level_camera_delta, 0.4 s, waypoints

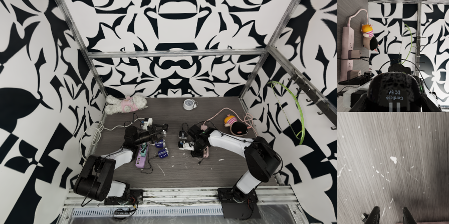R 156 856 350, -16 99 2, 16 0 99, 28. L -24 694 417, 93 2 38, 1 -100 3, 57. Camera 901, 0 78 62, 100 0 0

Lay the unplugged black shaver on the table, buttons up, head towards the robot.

R490423503508502537504 L499498504501497499483
